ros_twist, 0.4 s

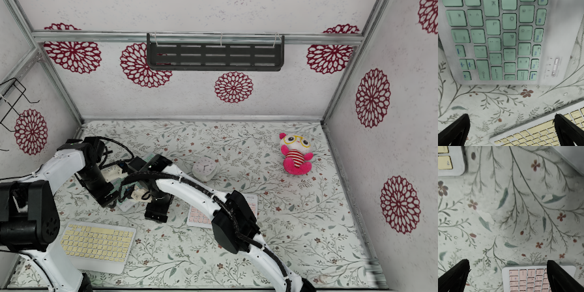R 273 110 78, 3 8 -100, 98 -18 1, 82. L 326 326 61, -3 2 -100, -66 -75 0, 93. Camera -112 -71 881, 63 -1 -77, 0 -100 1

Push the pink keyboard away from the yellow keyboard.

right_twist: {linear: {x: 0.067, y: -0.078, z: -0.072}, angular: {x: -0.08, y: 0.03, z: -0.01}}
right_gripper: {position: 0.082}
left_twist: {linear: {x: 0.000, y: 0.000, z: 0.000}, angular: {x: 0.00, y: 0.00, z: 0.00}}
left_gripper: {position: 0.093}
